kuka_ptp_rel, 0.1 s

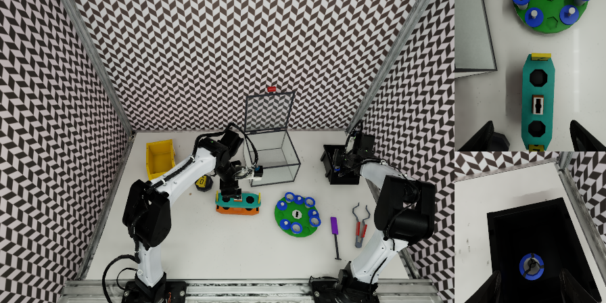R joints -14 105 69 -8 -2 0, 477 -417 111, 68 -16 -72, -23 -97 0, 58. L joints -34 108 95 -63 18 55, 313 29 159, 2 -39 -92, -100 3 -3, 80. Camera -117 62 886, 63 1 -77, 0 -100 -1

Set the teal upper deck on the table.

R: PTP_REL {A1 -0.11, A2 -0.03, A3 -0.06, A4 0.13, A5 -0.18, A6 -0.02}
R: GRIP(59.6)
L: PTP_REL {A1 -0.04, A2 0.09, A3 0.16, A4 -0.11, A5 -0.15, A6 0.00}
L: GRIP(79.0)
